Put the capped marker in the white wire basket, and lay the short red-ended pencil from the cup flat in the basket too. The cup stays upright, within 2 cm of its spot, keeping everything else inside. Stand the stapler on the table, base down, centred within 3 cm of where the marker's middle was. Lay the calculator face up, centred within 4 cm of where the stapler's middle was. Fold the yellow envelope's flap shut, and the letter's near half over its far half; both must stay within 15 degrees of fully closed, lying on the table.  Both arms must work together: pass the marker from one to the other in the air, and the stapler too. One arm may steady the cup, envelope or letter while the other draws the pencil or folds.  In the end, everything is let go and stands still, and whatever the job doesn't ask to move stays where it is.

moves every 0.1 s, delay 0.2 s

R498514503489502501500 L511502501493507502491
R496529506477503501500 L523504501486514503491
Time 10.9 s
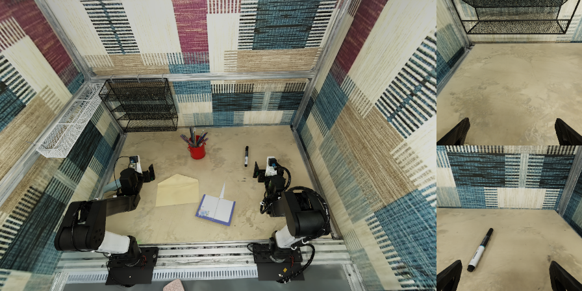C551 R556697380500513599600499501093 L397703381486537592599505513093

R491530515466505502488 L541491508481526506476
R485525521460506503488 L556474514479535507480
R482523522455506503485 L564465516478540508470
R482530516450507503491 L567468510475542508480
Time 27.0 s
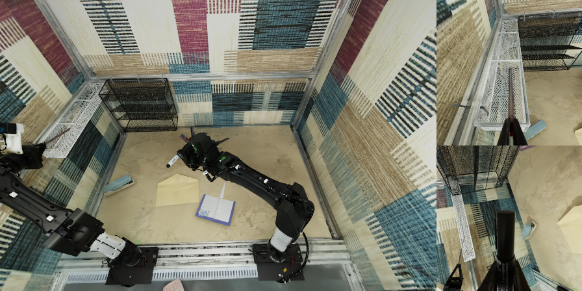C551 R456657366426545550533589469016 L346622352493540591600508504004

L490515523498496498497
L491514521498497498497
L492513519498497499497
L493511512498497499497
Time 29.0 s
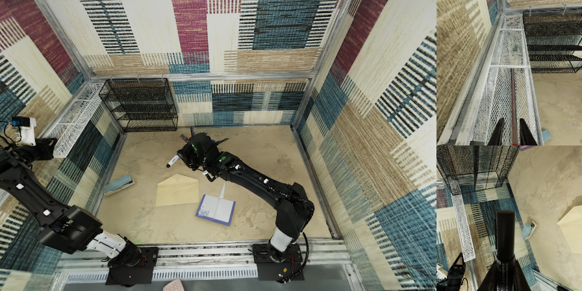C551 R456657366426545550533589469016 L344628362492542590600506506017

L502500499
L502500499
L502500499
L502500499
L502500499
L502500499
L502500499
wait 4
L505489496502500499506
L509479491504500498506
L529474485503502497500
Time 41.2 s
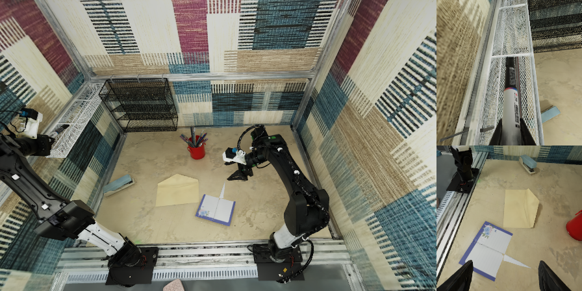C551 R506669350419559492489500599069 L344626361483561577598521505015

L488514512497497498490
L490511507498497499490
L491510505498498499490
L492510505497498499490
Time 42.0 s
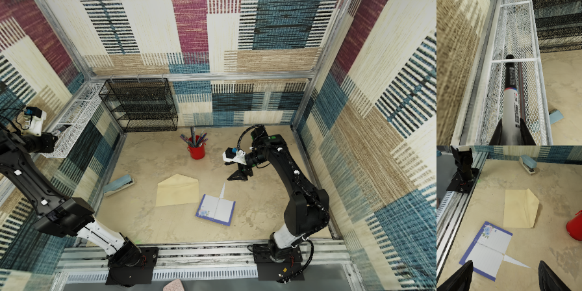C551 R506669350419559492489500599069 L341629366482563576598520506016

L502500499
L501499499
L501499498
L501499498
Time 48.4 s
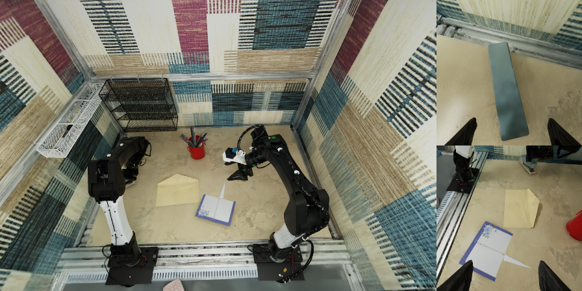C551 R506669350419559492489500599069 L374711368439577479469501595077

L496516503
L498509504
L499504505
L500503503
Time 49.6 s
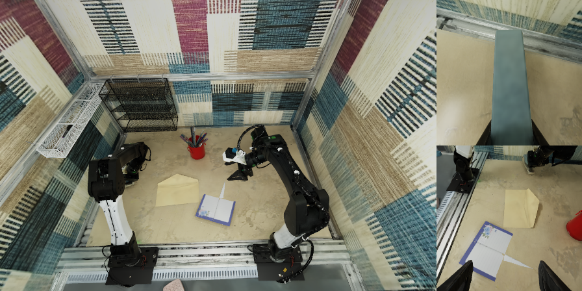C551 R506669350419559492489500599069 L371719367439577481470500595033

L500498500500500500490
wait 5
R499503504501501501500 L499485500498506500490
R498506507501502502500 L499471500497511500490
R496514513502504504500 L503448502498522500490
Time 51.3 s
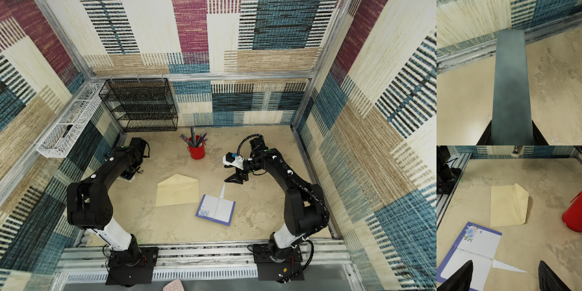C551 R504686357415552502502500600069 L382697365440579516534507594033

R497510506500502505500 L541476520510548499490
R498508503499501504500 L542477520511548498490
R498506501499500503500 L545478520511548498490
R498506500498500503500 L547478520512548497490
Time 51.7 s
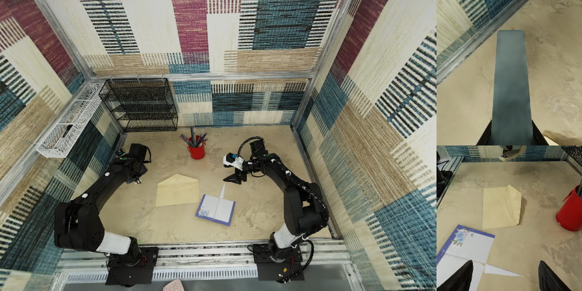C551 R503689360413549506507498600069 L394695364458581540576508564033

R499506499498500502500 L550478519513549496490
R499506499498500502500 L551477518514549495490
R499506498 L552476518514550495490
R499505499 L553474518515550494490
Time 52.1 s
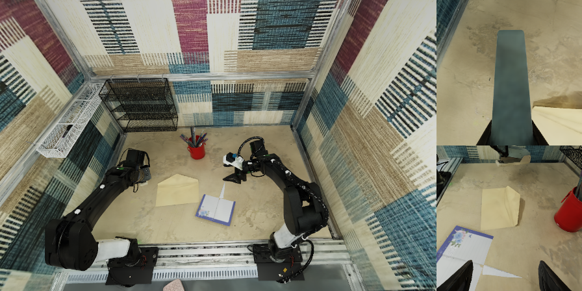C551 R503689361413548507507498600069 L403696363478584550595507530033

R499503500 L554473518516550494490
L555473516516550493490
L555472514516550492490
L556472514516550492490
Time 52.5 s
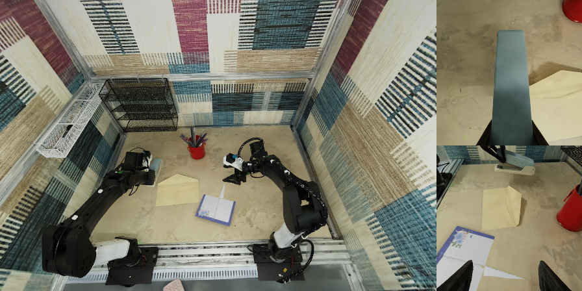C551 R503690360412547506507500600069 L415697362505586551599502486033

L557473514515551491490
L560473514514551491490
L563471513514551490490
L566470510513551489490
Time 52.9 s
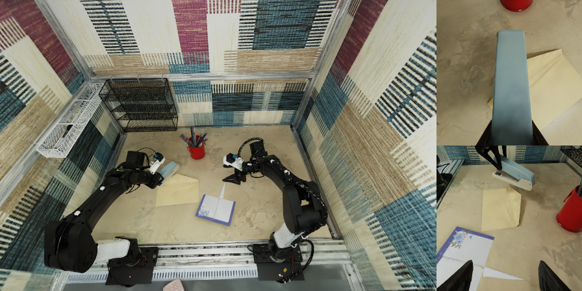C551 R502690360412547506507500600069 L427698361530586542583498445033

L566472507512551488490
L568475505511550488490
L569477503509550487490
L568478502508546487490
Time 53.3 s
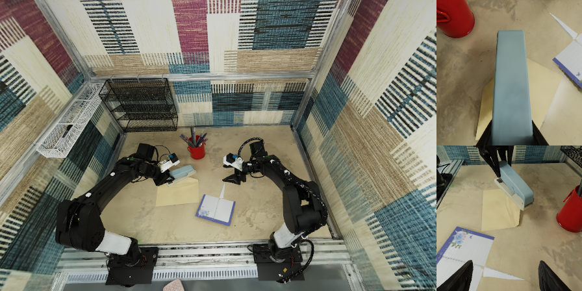C551 R502690360412547506507500600069 L442698361548585524550496413033

L565479502507542486490
L553479502506532486490
L544479503505523486490
L530478502504514486490
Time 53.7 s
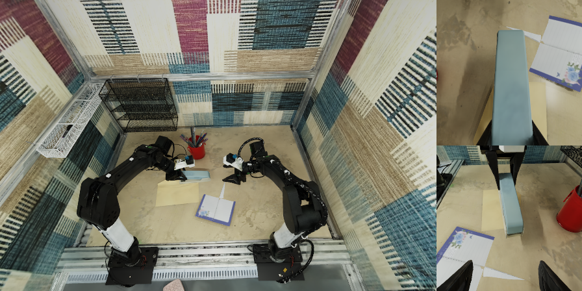C551 R502690360412547506507500600069 L460698362555584499505496400033

L523477502504508487490
L520478502503505487490
L520478503503504487490
L520477504503504486490
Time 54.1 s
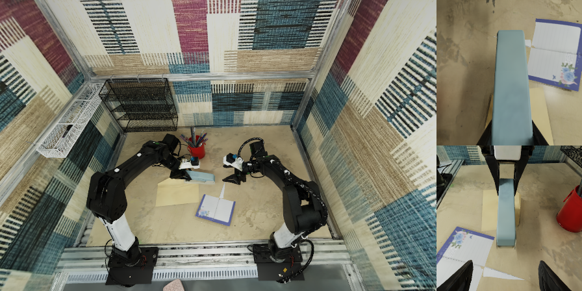C551 R502690360412547506507500600069 L463698362555584495496496400033

L520478505504504486490
L519480504503503487490
L515485502502503489490
L511489500501502492490
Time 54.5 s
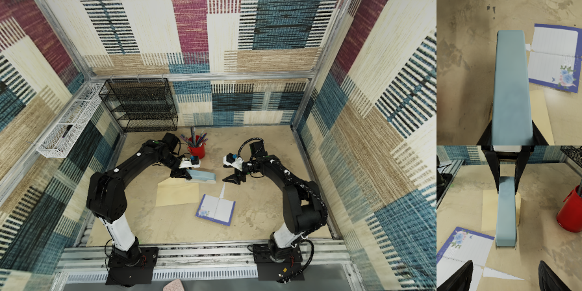C551 R502690360412547506507500600069 L465696363557582495495498400033

L508492500500501494490
L504495500500501497490
L502497500
hold
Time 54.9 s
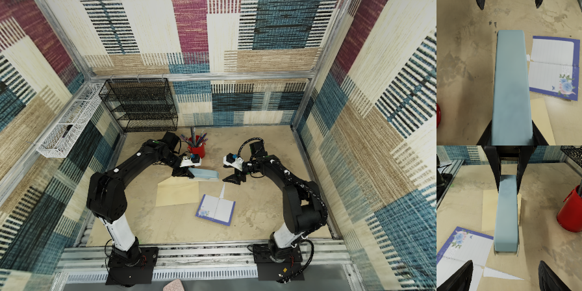C551 R503690360412547506507500600069 L468694363563577495493499400033

hold
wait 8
R489501503500501500500
R478503507501502501500
R464507508501503501500
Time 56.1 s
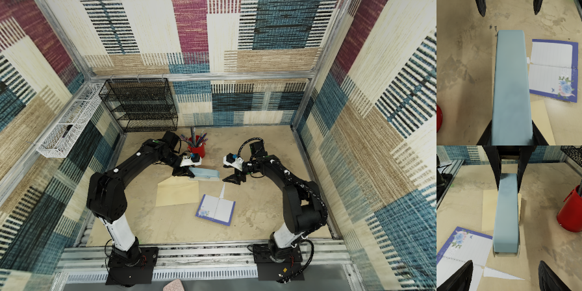C551 R502690360412547506507500600069 L468693363564577494492499400033

R453509508500502501500
R458509507500502500500
R466507508501502500500
R481502509502503500500
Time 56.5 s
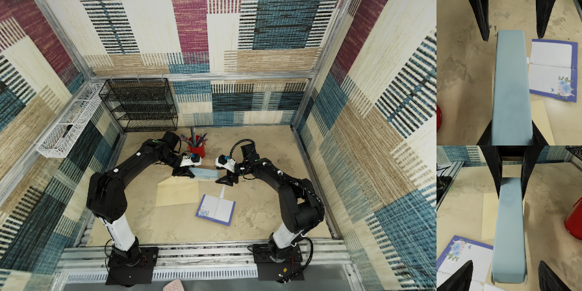C551 R492693359412547504506503600069 L468693363564577494492499400033

R490499509502502501500
R495498508503502501500
R495498506503501501500
R496498506503501500500
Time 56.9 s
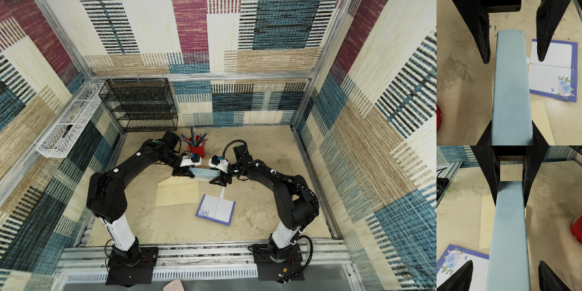C551 R487695360412547504507504600069 L468693363564577494492499400033

R496498505
R496499504502501500460
R497498503502500500460
R498497502501500500469
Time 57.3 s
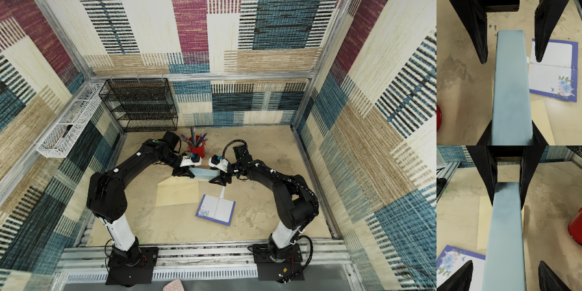C551 R487695361412547505508503600060 L468693363564577494492499400033

R498497502501500501483
R499497502501500501483
R499497502501500501483
R499497502
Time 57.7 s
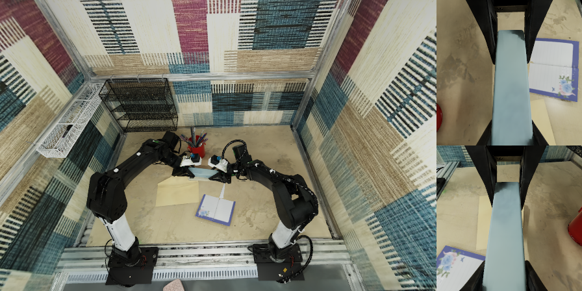C551 R486695361412547506508502600038 L468693363563577495492500400033

R499497502
R499497502
R499497502
R499497502
R499497501
R499496501
R499497501
R499497501
R499497501
R499497501
R499497501
R499497501
R499497501 L501500499500500499535
R499497501 L501500499500500499535
R511500510501504500490 L487495497499500501522
R522503518502508500490 L472491497499501502500
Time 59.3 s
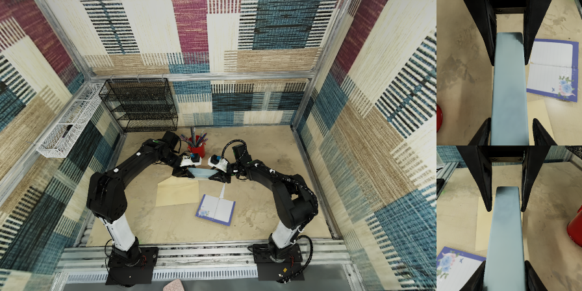C551 R486695362412547507509502600038 L468692363564576494492499400056

R544508535502517500490 L461485485501504507516
R563514548501524500490 L454481476503506510516
R578521558500531498490 L471490444503511517508
R588526566499537496490 L487501417502515524500
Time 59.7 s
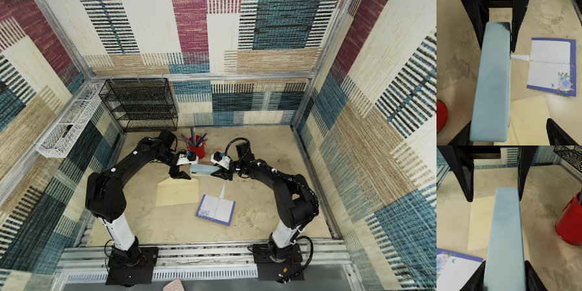C551 R490693367411544513514501599038 L464690364565576495490502401078

R580526558499533497490 L501513406504518527510
R572525550499529499490 L505520408505519527510
R569524548500527499490 L497524416507516526506
R570521549501527499490 L491524422509513525500
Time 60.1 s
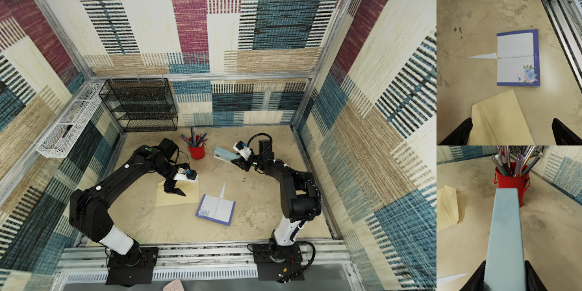C551 R518699389423545545551499586038 L465687339551585487469504405089

R558525542503522499490 L485523423511513523500
R543528534505517499490 L483521426512512520500
R524532519504509499490 L479522428513511518500
R510535508503503499490 L477522430514510516500
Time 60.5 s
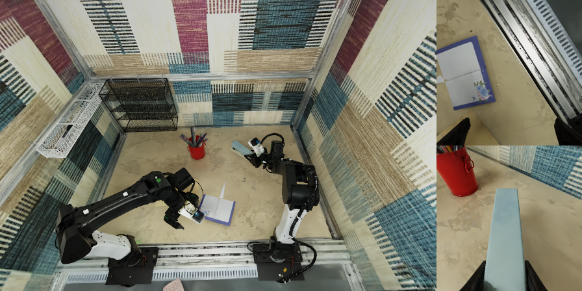C551 R538709402438547563572502569037 L468692307530593481444501417092

R505528501 L476522431514510514500
R504523497501501499490 L477521433515510512500
R504515494 L480521434515510509500
R505513492 L484522435515510507500
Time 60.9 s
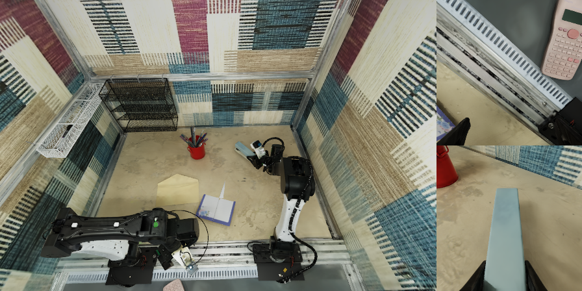C551 R541718407441546567575501566037 L463698276513598483424499435092

R504513491 L489533446514508506500
R504512491498500498490 L496540455513506504500
R504512491498500498490 L502537479511501500500
R504513491498500498490 L504534499509498498500
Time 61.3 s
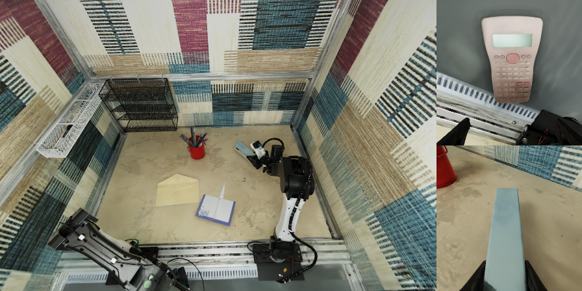C551 R541719407441545568575500566037 L455705249498600491411494454092

R504512491497500498528 L505522511507496496500
R502512492497500498528 L505513514507497496500
R502510494496500499521 L506507513506497496500
R502508495497500499500 L505506514507497497500
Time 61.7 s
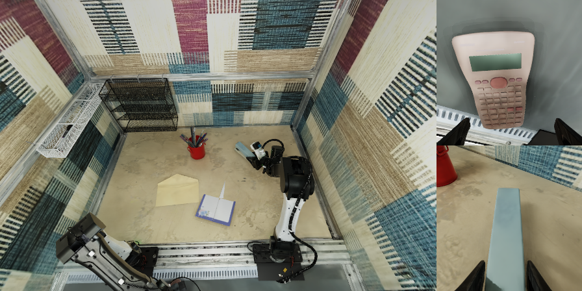C551 R541719406441544568575499566053 L454714244496600494410494457092

R502506497497501500500 L504506514507497498500
R501506497497501500500 L502506515507498498500
R502495493496500500500 L502506513507498499500
R504485490495500501500 L501504511505499499500
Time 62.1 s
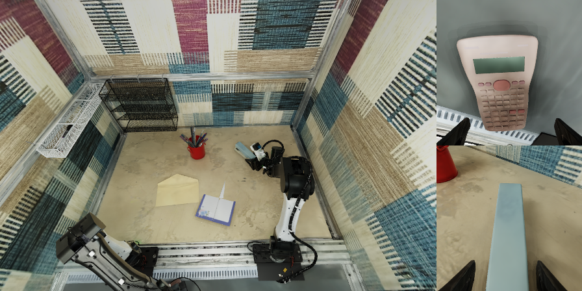C551 R541720405441545567575499566064 L455714244498600494410496456092

R507464488496500500500 L502502506503499499500
R508441489 L500501503
R506436494505499500500 L500500501
R504443498506499500500
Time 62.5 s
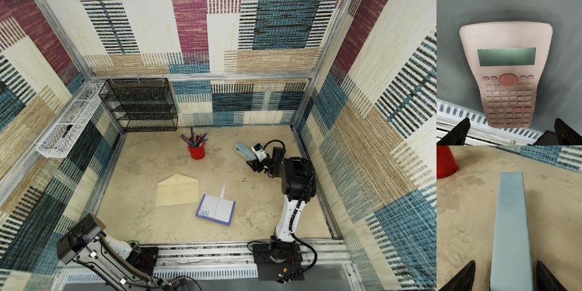C551 R543719402442550564576504565064 L455715247499600499411499454092

R501464501504498501500
R499479500502498501500
R498483501503498501500
R497481503504498501500
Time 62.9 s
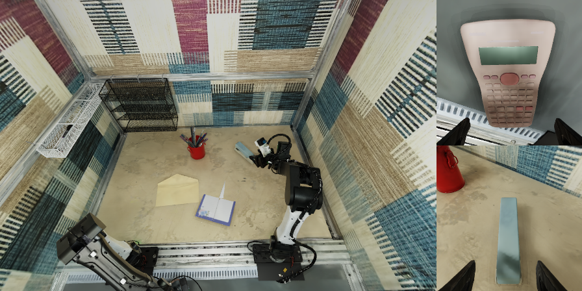C551 R545708400443550566576502565064 L456715247500600499411499454092

R497480504505498501500
R497480504505498501500
R498480504505499501500
R498482504505499501500
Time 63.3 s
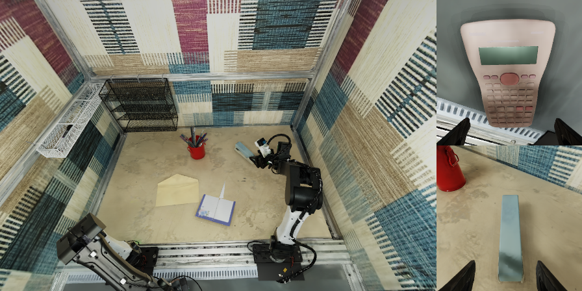C551 R545708400443550565576503565064 L456715247500600499411499454092

R499489502503500500500
R499496501
hold
hold
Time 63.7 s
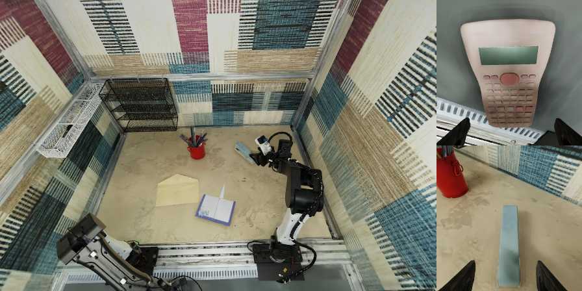C551 R545703401442547566575500566064 L456715247500600499411499454092

R501501501
hold
hold
R501501501
R501501501
R501501501
R501501501
R501501501
R501502500
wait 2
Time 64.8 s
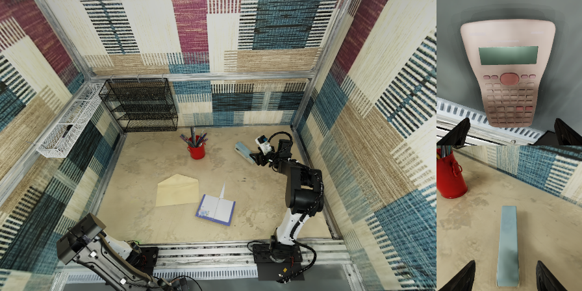C551 R545703401442547567576500565064 L456715247500600499411499454092

L503507498
L505515497499499499500
L505522497
L503526498
L503523498
L504519497
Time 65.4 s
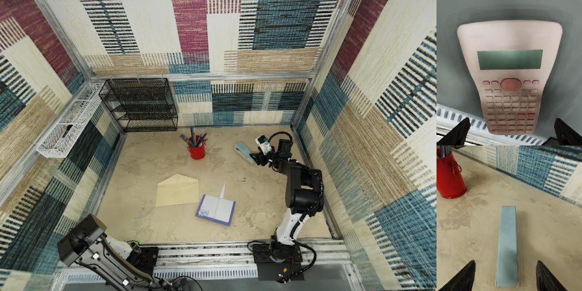C551 R545702401443547567576499565064 L456719247500600499411499454092

L503515498
L502514499500499500500
L501511499
L501508499
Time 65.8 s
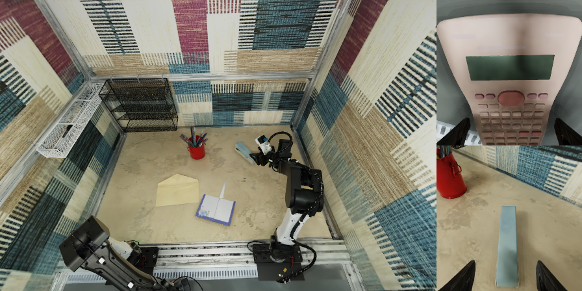C551 R545702401443547567576499565064 L456724247500600499411500454092

L501505499
L500504500
L500504500
L499504500
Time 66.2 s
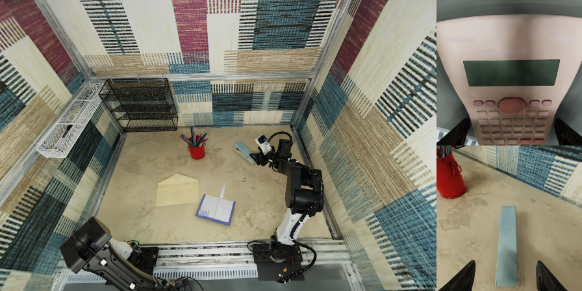C551 R545702401443547567576499565064 L456725246500600499411500454092

L499504500501500501468
L499503500500500501468
L500502500500500500481
L500502500500500500482
L499502500500500501482
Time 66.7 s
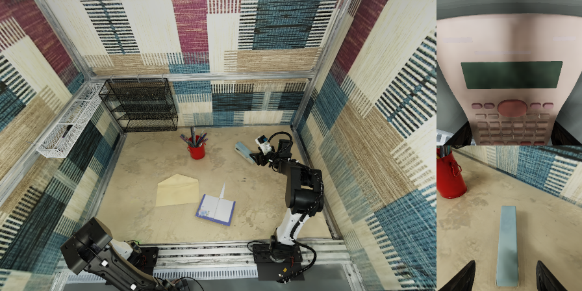C551 R545703401443547567576500565064 L456726247500600499412499453079

L499502501
L499501501
L499501501
L499501501
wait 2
L495488503502500502490
L491475506503500504490
L492453519502494504490
L496434530501489501490
L501436551499479497490
L500449566498474496490
L494468579500470499490
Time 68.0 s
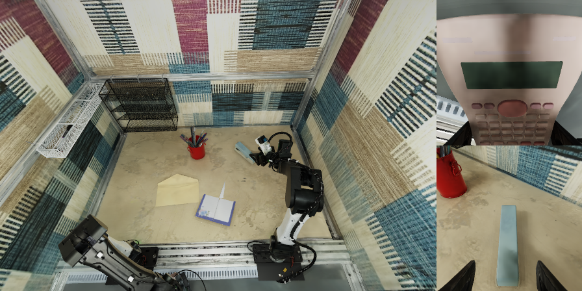C551 R545703401443547567576500565064 L457713255498600500418498443079

L491477581501471501490
L490481579501472500490
L491481578501472499490
L488479577501471497490
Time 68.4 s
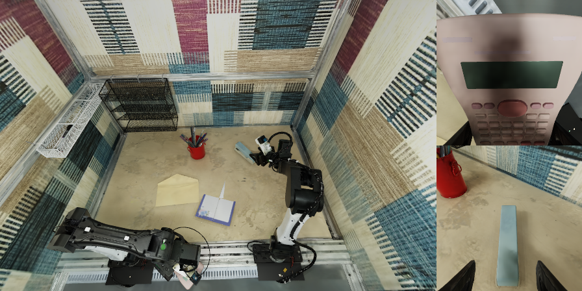C551 R545703401443547567576500565064 L457707283497600499449497414079

L487477577502470496490
L478480574502470496490
L469484570502469498490
L456488563502470498490
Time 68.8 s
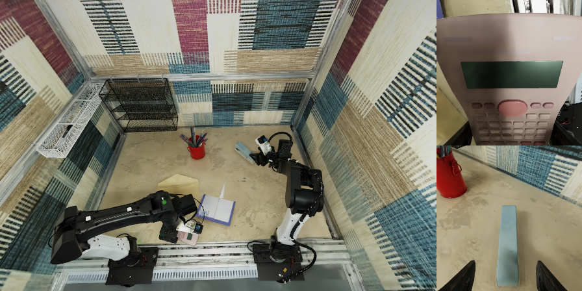C551 R545703401443547567576500565064 L452705307498600498483498401079

L450489558503471498490
L441491549503473498490
L438493545504475498490
L434495540505477498490
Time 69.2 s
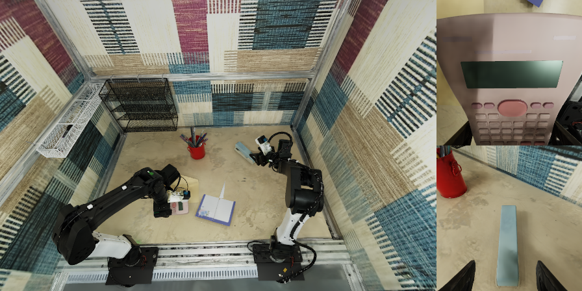C551 R545703401443547567576500565064 L436705328498600497525497403079

L432496537506478498490
L431496536506479499490
L430496537507479499490
L429497540507480500490
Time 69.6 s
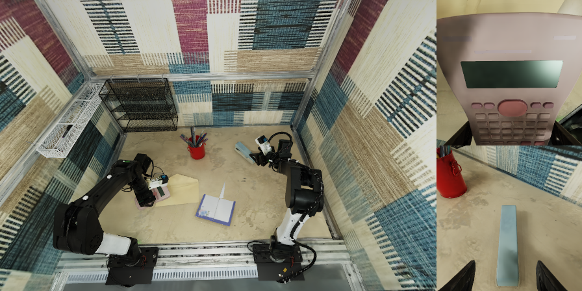C551 R545703401443547567576500565064 L411707339499600495557496418079

L427499540507480500490
L427504540507483501490
L427509539508485501490
L437516535508490502490
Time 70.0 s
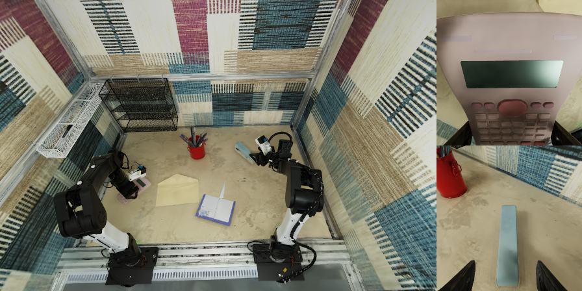C551 R545703401443547567576500565064 L382712349501600495581496441079

L445521533507494502490
L466521526507498502490
L481520521507501502490
L493511515506503501490
